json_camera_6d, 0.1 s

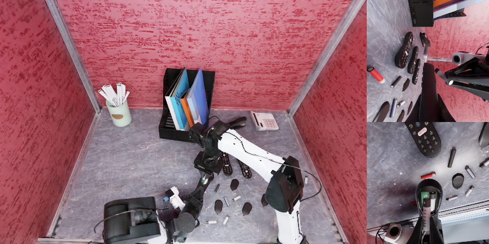R 87 217 819, -12 78 62, 88 37 -29, 9. L 67 277 815, 46 -58 67, 7 -73 -68, 20. Camera 910, 1 -65 -76
{"right": {"position": [0.087, 0.217, 0.819], "rotation": [0.452, -0.511, 0.731, 0.884, 0.366, -0.291], "gripper": 0.009}, "left": {"position": [0.067, 0.277, 0.815], "rotation": [-0.885, -0.362, 0.293, 0.071, -0.727, -0.683], "gripper": 0.020}}

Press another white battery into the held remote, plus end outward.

{"right": {"position": [0.083, 0.227, 0.825], "rotation": [0.436, -0.493, 0.753, 0.892, 0.349, -0.288], "gripper": 0.000}, "left": {"position": [0.067, 0.277, 0.815], "rotation": [-0.885, -0.362, 0.294, 0.070, -0.726, -0.684], "gripper": 0.000}}
